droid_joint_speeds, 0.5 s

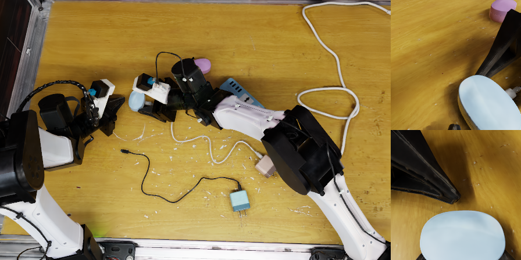R joints 44 150 106 11 -33 -19, 396 212 14, 12 88 -47, 99 -14 0, 56. L joints 14 114 32 49 47 26, 392 276 24, 72 -58 -39, -62 -78 1, 0. Camera 49 59 793, 33 2 -95, 3 -100 -1

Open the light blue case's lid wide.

[0.00, 0.00, 0.00, 0.00, 0.00, 0.00, 0.45, -0.09, 0.04, -0.06, 0.16, -0.09, -0.08, 1.00]
